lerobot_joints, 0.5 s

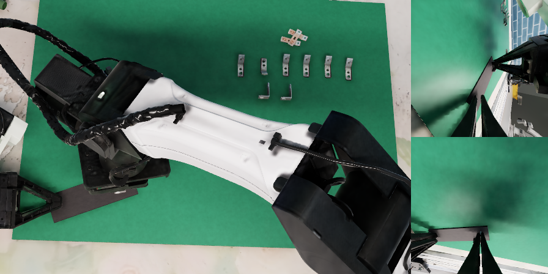R joints 55 123 93 -58 -3 45, 228 37 24, -4 5 -100, 18 -98 -6, 1. L joints -9 88 19 3 55 -15, 198 132 19, 9 -85 -52, -19 -53 83, 6. Camera 1 -3 854, 32 -8 -94, -4 -100 7
{"right_j1.pos": 55.4, "right_j2.pos": 123.0, "right_j3.pos": 92.8, "right_j4.pos": -58.1, "right_j5.pos": -3.0, "right_j6.pos": 44.7, "right_grip.pos": 1, "left_j1.pos": -8.9, "left_j2.pos": 88.2, "left_j3.pos": 19.3, "left_j4.pos": 3.2, "left_j5.pos": 55.3, "left_j6.pos": -14.6, "left_grip.pos": 7}

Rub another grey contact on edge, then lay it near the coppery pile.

{"right_j1.pos": 62.1, "right_j2.pos": 132.1, "right_j3.pos": 107.1, "right_j4.pos": -62.5, "right_j5.pos": -2.9, "right_j6.pos": 50.9, "right_grip.pos": 0, "left_j1.pos": -9.1, "left_j2.pos": 89.3, "left_j3.pos": 18.1, "left_j4.pos": 0.5, "left_j5.pos": 50.6, "left_j6.pos": -14.6, "left_grip.pos": 8}
